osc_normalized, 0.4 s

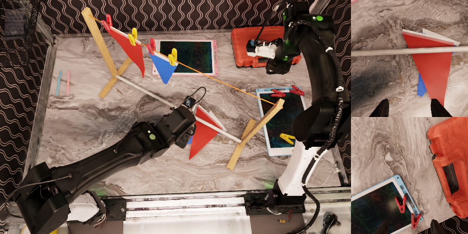R 445 -319 172, 19 1 -98, 90 -40 17, 46. L 251 1 127, 47 -34 -81, -57 -82 2, 49. Camera -7 29 866, 37 -1 -93, -4 -100 -1

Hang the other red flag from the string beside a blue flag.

[-0.010, -0.197, -0.231, -0.271, 0.175, 0.043, -0.01, -0.174, -0.076, -0.099, 0.182, 0.283, 0.027, -0.10]
